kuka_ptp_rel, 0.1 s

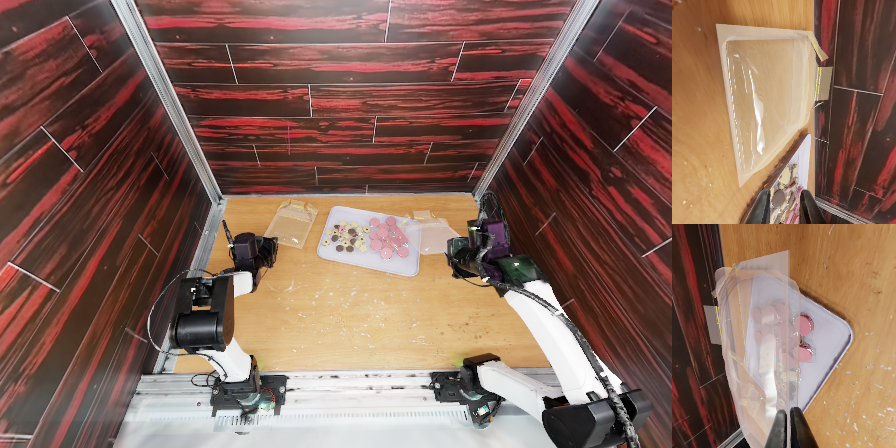R joints 10 61 62 -48 3 95, 295 -256 232, 67 8 -74, -74 -5 -67, 1. L joints 2 95 39 29 16 -82, 437 273 91, 85 -25 -47, 45 -12 88, 15. Camera -120 70 885, 62 -1 -78, -2 -100 0

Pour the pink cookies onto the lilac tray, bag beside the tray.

R: PTP_REL {A1 -8.99, A2 -1.76, A3 -5.97, A4 7.49, A5 -7.28, A6 -5.58}
R: GRIP(0.0)
L: GRIP(16.1)
